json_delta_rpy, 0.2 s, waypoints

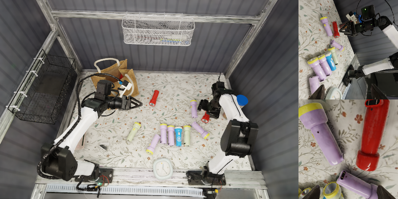R 347 -325 103, 10 12 -99, -40 -90 -15, 75. L 298 69 273, 10 -94 -33, -36 -35 86, 61. Camera -98 6 968, 53 1 -85, 2 -100 0

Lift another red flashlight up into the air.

{"right": {"position": {"x": -8.3, "y": -21.1, "z": -6.8}, "rotation": {"roll": -4.2, "pitch": 4.5, "yaw": -4.1}, "grip": 0.83}, "left": {"position": {"x": 0.1, "y": 0.0, "z": 0.1}, "grip": 0.68}}
